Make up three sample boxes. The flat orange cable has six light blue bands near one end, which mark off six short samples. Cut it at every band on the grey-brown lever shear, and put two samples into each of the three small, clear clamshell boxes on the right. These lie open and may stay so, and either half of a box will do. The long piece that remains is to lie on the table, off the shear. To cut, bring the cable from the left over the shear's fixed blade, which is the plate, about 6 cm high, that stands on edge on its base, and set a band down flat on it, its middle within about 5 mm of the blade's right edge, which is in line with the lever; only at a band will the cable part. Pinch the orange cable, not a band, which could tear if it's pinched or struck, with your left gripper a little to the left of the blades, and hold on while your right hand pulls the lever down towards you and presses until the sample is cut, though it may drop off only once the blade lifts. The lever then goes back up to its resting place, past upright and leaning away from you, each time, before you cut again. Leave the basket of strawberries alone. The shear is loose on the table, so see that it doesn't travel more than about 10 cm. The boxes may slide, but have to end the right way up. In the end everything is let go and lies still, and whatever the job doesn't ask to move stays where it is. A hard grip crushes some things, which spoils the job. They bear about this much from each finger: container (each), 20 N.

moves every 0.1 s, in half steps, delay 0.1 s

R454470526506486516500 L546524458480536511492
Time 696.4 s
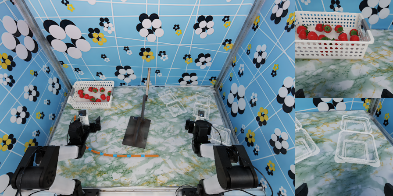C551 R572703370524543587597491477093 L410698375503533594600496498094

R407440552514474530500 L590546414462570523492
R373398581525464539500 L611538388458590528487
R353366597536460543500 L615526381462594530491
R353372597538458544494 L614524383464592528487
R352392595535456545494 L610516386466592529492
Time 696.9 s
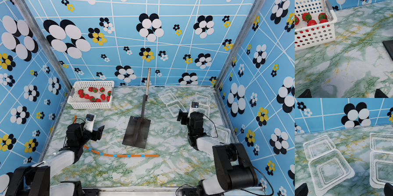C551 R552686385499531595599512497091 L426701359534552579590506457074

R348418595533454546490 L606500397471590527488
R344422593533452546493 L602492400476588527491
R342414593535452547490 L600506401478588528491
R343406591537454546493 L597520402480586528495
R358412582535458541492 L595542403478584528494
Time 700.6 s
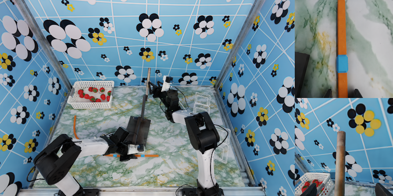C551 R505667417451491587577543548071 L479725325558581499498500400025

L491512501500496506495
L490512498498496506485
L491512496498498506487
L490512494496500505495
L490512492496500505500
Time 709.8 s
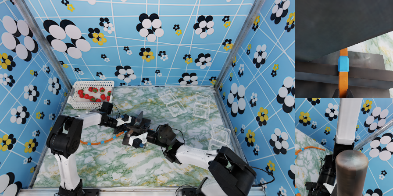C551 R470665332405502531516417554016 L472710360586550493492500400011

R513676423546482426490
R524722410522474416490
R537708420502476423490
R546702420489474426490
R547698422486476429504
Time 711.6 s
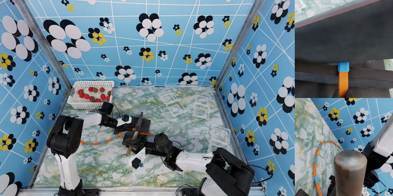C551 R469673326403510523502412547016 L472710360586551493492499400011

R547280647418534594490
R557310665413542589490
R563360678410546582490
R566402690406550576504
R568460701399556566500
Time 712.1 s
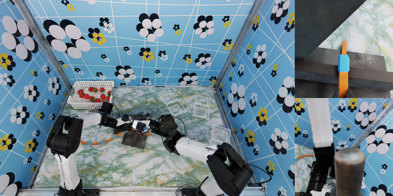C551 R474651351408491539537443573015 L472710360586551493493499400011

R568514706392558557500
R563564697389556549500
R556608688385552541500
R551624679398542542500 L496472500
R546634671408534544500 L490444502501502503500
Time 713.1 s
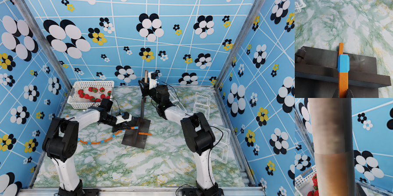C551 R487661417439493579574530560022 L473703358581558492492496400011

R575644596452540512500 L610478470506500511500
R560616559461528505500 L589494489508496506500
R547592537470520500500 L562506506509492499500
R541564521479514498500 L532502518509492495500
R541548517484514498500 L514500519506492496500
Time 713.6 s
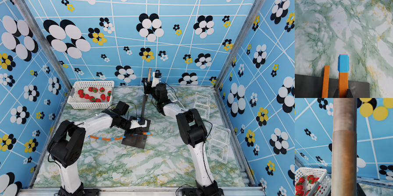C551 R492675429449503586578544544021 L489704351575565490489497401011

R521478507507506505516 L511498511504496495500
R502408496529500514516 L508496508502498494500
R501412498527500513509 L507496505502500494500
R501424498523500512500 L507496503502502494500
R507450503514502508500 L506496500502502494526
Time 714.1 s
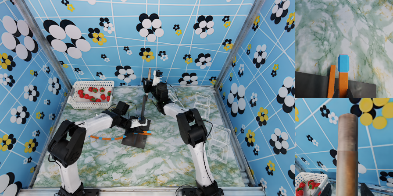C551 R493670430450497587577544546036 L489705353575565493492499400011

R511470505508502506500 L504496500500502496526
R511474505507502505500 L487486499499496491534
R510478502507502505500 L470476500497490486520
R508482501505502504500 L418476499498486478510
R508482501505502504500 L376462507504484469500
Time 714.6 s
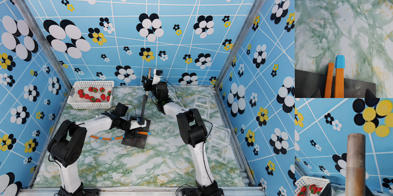C551 R493667431450494587577543547036 L486708352577564493495496400055

R510484502505502504500 L371468509510484470500
R506484500505500504500 L383494501510488476500
R504486500 L451510493511500483500
R503490499 L503510493514508486500
R503494499 L537506500515510489500
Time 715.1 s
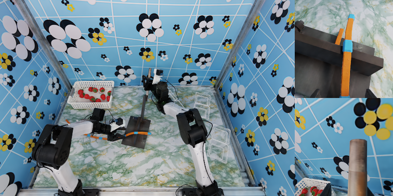C551 R493666431451491587576543548036 L463710353584555505510494401055

R503496499 L547510502510508491500
L535504499507504494500
L521494502504502495500
L509490504
L505490504
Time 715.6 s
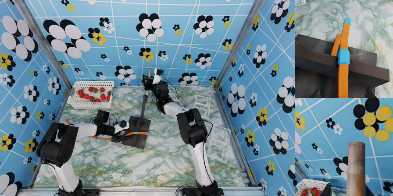C551 R493665431451491587576543548036 L469712353586551505506499400055

L504492502
L504492500
L504492500
L504492500
L504494500
L502494501
L502494501
L501494503
L501494503
L501494503
L499496502
hold
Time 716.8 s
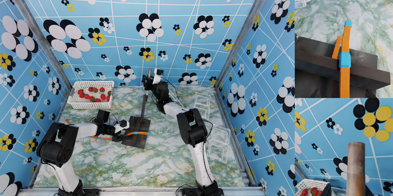C551 R493665431451491587576543548036 L470712353586551505506499400055

hold
hold
L504500500500508500486
L509500499500518500486
L510504498502520501487
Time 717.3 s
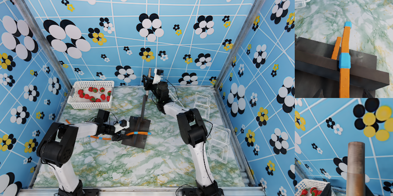C551 R493665431451491587576543548036 L470711354586551503505499400045

L507516488497520501494
L501524477495514502492
L500522478495510502494
L500518485496506500492
L500516489496504500494
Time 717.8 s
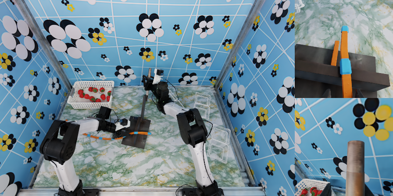C551 R493666431451491587576544548036 L471710354586550497497501400030

L501516492497504501492
L500514494497502501494
L502508496499502502492
L500502500500500500495
L500502500500500500490
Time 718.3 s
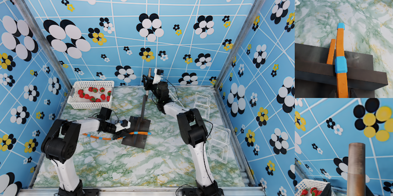C551 R493665431451491587576543548036 L471712353586551495495499400017

L500502500500500500492
hold
hold
hold
hold
R499502502500500500473 L499500502
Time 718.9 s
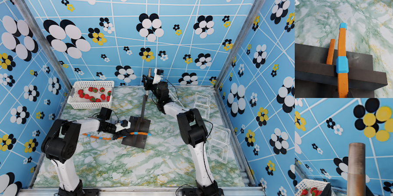C551 R493665431451491587576543548036 L471712353586550495495499400011

R499502502500500500473 L499498502
R477434477523492501486 L497498503
R458366454547484502494 L497498503
R439322418565474499493 L497498503
R420280385581464497493 L497498503
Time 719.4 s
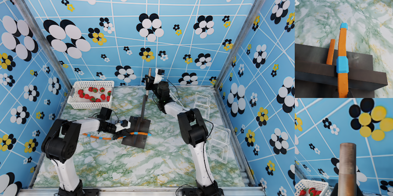C551 R495666432452492587577544546016 L471712353586550495494499400011

R418280369584460490490 L497498503
R418286360585458483490
R417298344584456474490
R416312331584452465490
R416348318578450452490
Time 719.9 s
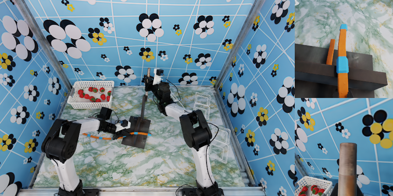C551 R493658423448488585579533552016 L471712353586551494494499400011

R416390311569450442490
R419438304564452429490
R423488305557454420490
R428514308563454420490
R435536313571454423490
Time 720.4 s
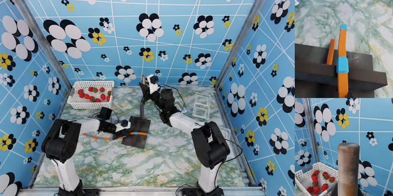C551 R486645391432488573573497568016 L471712353586551494494499400011

R440564321575454419490
R445588330575460414504
R450610338581464410500
R457624348584470412500
R461640358585472414490
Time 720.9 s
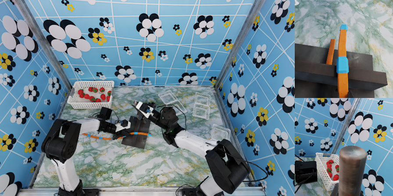C551 R477649357414490550548448571016 L471712353586551494494499400011

R465650371587474415490
R473656393587480417490
R479654415589486420490
R486644440583492426490
R491632459577498435490
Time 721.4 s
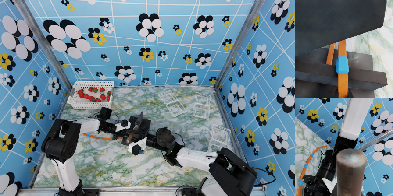C551 R470667330405505530512415552016 L471712353586551494494499400011

R512690444547488424490
R532752422518478410490
R550744426499478413490
R565734427481480416504
R566728430477480415490
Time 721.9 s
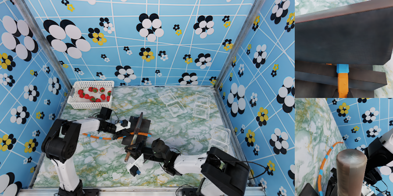C551 R468683320405519525489406532016 L471712353586550494494499400011

R563718433480482418494
R563716433480482418494
R563716433480482418494
R563716433480482418490
R563716433480482418490
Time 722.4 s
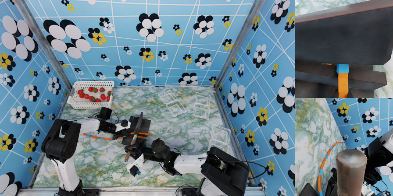C551 R468683320405519525489406532016 L471712353586550494494499400011

R563716433480482418490
R563716433480482418490
R546612458481484457490
R528506486484488496490
R509412510485492531490
R484316534487498568490 L497500503
R489278578459510587490 L496500505
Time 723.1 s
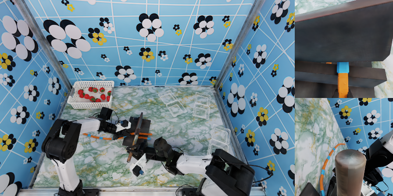C551 R470683319404520521488407533016 L472711352586550493493499400011

R506244615433520600490 L496500505
R526246652419530605490
R544268674415540599490
R556320694410550591490
R561366712405556582490
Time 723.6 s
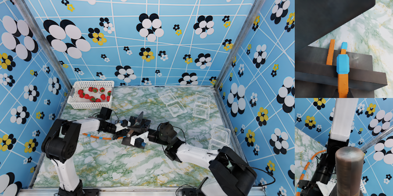C551 R472658339405497531523428565016 L471711353586550494494499400011

R564428726399560575490
R568484738392564568490
R564546737387566557504
R560600731380564548500
R553630721391556548500
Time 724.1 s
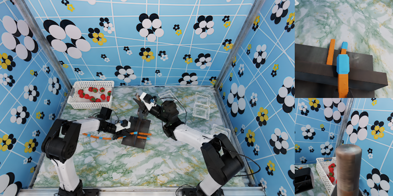C551 R482644379421486560562483577015 L471712353586551494494499400011

R549648711402546548500
R548662706417544543514
R552670704428544537505
R560690685433546526500
R585684676440552520495
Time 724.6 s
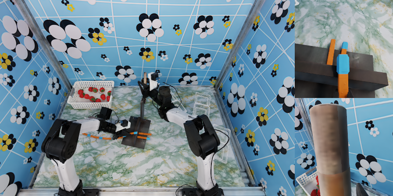C551 R486656411435490575572524565023 L471712353586551494494499400011

R585680644444550514500
R572678614449544509500
R555650575458532502500
R544624551467522497500
R536596534476516494500
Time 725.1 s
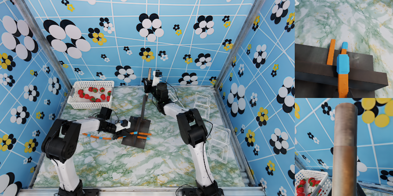C551 R492672430449500586578543546021 L471712353586551494494499400011

R535580530483516495500
R521506502507508503540
R507432477530502512540
R516434457530500512530
R525428445526500511510
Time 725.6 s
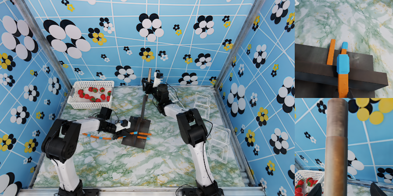C551 R494674429450499587578543545062 L471712353586551494494499400011

R541442437518502508505
R550468432508504506500
R524528400500476474500
R502576371495448444500
R497598356491434429500
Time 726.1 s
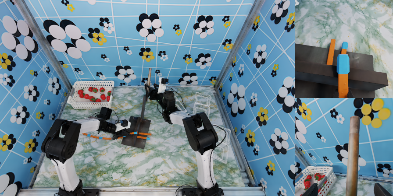C551 R500671412446498584577540551068 L471712353586551494494499400011

R497608351488430426500
R501612347485432427500
R507620343481432425500
R513624339479434424500
R518624336479434424500
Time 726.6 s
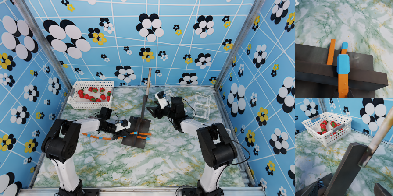C551 R501685385424532557563513577068 L471712353586551494494499400011

R522620338479436426500
R524616339478436428500
R515602350479442435500
R512588366481448442500
R509564406487464458500
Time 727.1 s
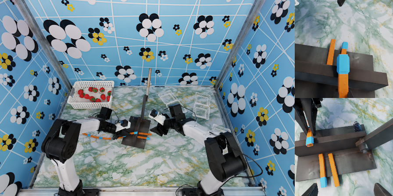C551 R503700359429566526534499594068 L471712353586551494494499400011

R506544440490476472500
R507528468494488482500
R506518481496494490500
R505514487495496491500
R505514489494496493500
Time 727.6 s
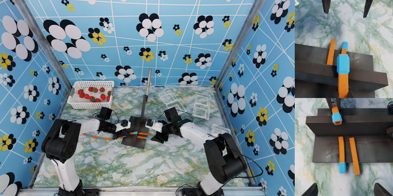C551 R503705351436575516522498598068 L471712353586551494494499400011

R503514488494496493500
R502512490495498496500
R501510492495498496500
R502508496
R501508498
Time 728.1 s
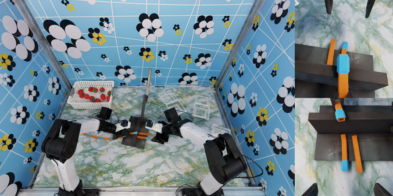C551 R503706349437577514521499598068 L471712353586551494494499400011

R499506502
R498504504
R498502504
hold
hold
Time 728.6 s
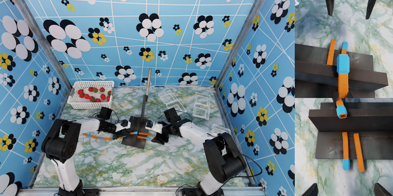C551 R503706349438577513520500598068 L471712353586551494494499400011

hold
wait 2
R470522520504498502500
R441540538507496503500
R420562547507492503496
R417566548507494505500
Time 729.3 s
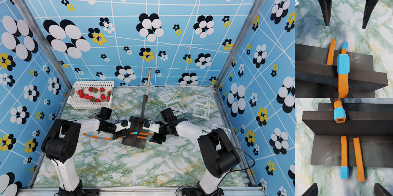C551 R498711351438578510517500599068 L471712353586551494494499400011

R440556534505498504500
R460548518503500503500
R481524509503502503495
R492518503500504500495
R501518498497504497493
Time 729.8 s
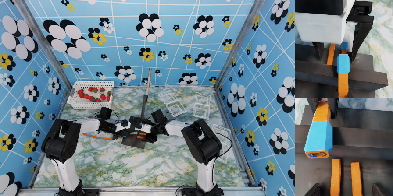C551 R488720356436576509513499599061 L471712353586551494494499400011

R503518497497504497495
R505518498497504497493
R505518498497504497495
R507518499498502495493
R508516497498502495495
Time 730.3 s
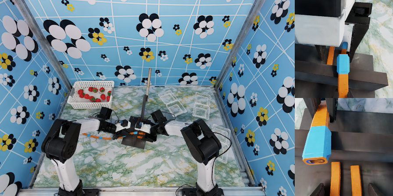C551 R487721356435576510514499599052 L471712353586551494494499400011

R509516495498502495490
R509516495498502495490
R509516493498502495490
R511516494498502495490
R513516495498502495490
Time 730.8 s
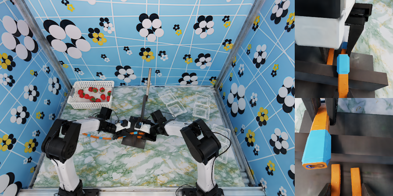C551 R486721356435575510514499599036 L471712353586551494494499400011

R513516495498502495490
R513516495498502495490
R513516495498502495490
R515516495498502495490
R515516495496502494490
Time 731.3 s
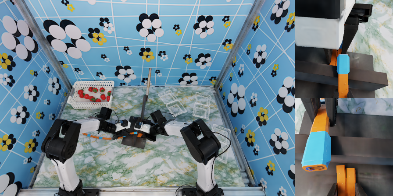C551 R486720356434575510514499599022 L471712353586551494494499400011

R513516495496502494495
R514516493497500492495
R532484481491498490495
R549454466486496488505
R562424476489496489500
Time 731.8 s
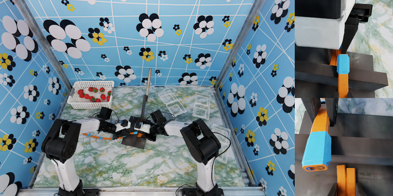C551 R487720355435576509514500599021 L471712353586551494494499400011

R566396493493496495500
R572392545502502505500
R579398585508504512500
R595420605507508514500
R601438607504508512500
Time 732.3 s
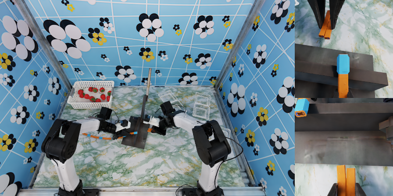C551 R507709366443581512522501598021 L471712353586551494494499400011

R598456603497506512500
R595460600496506514500
R593456604500506515500
R594454608505506515500
R579474596506502516500
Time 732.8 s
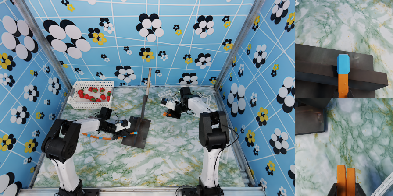C551 R529709389445581519533501594021 L471712353586551494494499400011

R567498580507498514500
R540506549503496514500
R523496533503496514500
R499472517506494516500
R487454510509494515500
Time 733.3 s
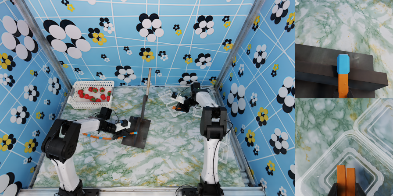C551 R545716404446582521538501593021 L471712353586551494494499400011

R484448506509494515500
R484448506509494515500
R486448507509496515500
R486450507509496515500
R486454507507496514500
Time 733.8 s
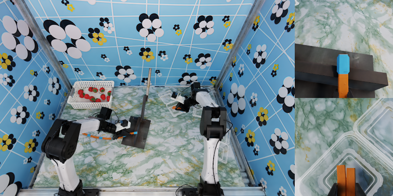C551 R544716404445581521537501593021 L471712353586551494494499400011

R489460506507496509500
R492468503506498507500
R496480500
R498486499
R501488498
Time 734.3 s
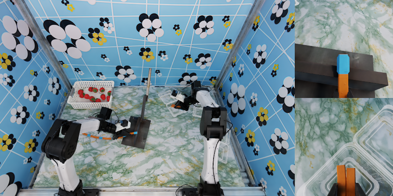C551 R542712405440577521535501594021 L471712353586551494494499400011

R503494499
hold
R502508496
R502510496
R501508498
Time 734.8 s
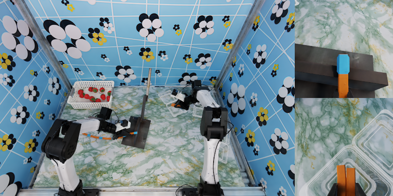C551 R542710405440577522535500594021 L471712353586551494494499400011

R502504501
hold
hold
R502504501
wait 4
R502512510 L493472501499498502500
R505522519 L486444503500498504500
R505544519 L492428503501498509500
R504568517 L502424505504498512500
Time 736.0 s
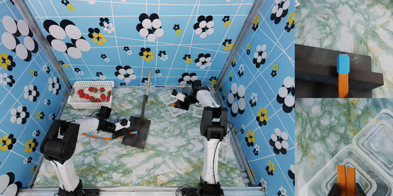C551 R542710406440576523535499594021 L470705354586551495495499400011

R504580506 L532454496500500520500
R504578502 L554484490496498526500
R504560502 L588514487494498530500
R503542503 L603530491496494531500
R503534503498500499518 L581544503496490524500
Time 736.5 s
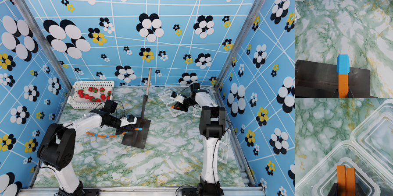C551 R542717407440576523535499594021 L483698352579560493490501400011

R503532499496498498518 L555558514497488518500
R503534497494500500512 L522550520496488514500
R503534497494500500500 L506532522499488508500
R502498494491500501500 L503516519502492505500
R499454491490502502500 L505514515502494505500
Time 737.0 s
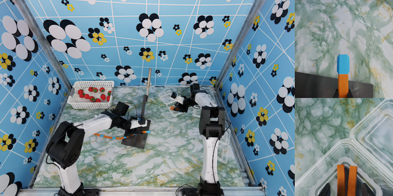C551 R542719407440577522535500594038 L489704352575565493493499400011

R488404519504510510500 L505514513502494505500
R476374542516518520500 L504514512500494504500
R453350550526532541506 L504512510501496503526
R433322561536544560506 L504510506501498503526
R421314549540550571509 L486494503500496494535
